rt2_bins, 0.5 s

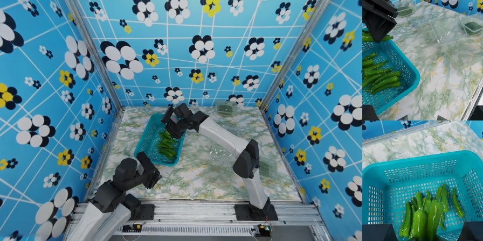R 349 109 182, 27 62 -73, 93 -37 3, 28. L 132 180 175, 55 -66 -51, -77 -64 0, 44. Camera -123 60 875, 64 1 -77, 0 -100 -1

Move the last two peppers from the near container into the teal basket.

0 143 150 83 115 133 127 177 128 128 128 128 128 128 104
